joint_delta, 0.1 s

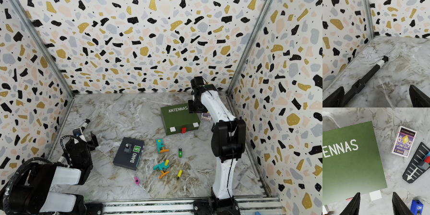R joints 8 117 106 -64 7 8, 456 -268 157, 30 -9 -95, -4 -100 8, 48. L joints -7 83 8 60 -32 0, 327 354 120, 88 42 -22, 41 -91 -11, 93. Camera -119 -55 884, 64 -2 -77, -3 -100 0

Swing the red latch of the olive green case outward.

R530429420519459479492
